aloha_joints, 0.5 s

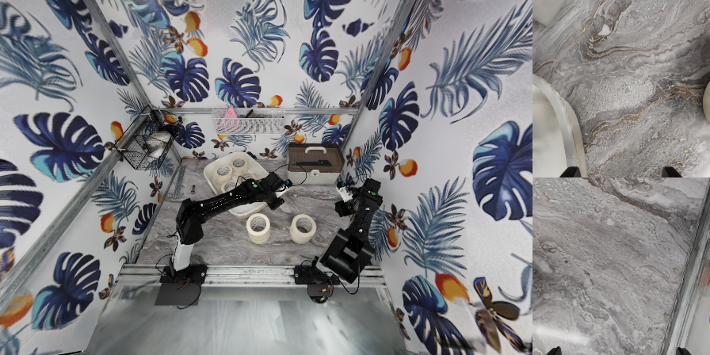R joints -36 77 67 -59 -15 -52, 265 -445 164, 42 0 -91, 28 -95 12, 64. L joints -57 118 109 -47 -5 5, 307 -128 168, 38 -40 -83, -84 -53 -13, 47. Camera -152 -79 891, 64 1 -77, 1 -100 0
[-0.988, 2.063, 1.905, -0.827, -0.091, 0.094, 0.51, -0.632, 1.346, 1.164, -1.025, -0.258, -0.901, 0.69]

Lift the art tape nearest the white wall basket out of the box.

[-0.828, 2.028, 1.837, -0.746, -0.018, 0.225, 0.51, -0.632, 1.346, 1.164, -1.025, -0.258, -0.901, 0.70]
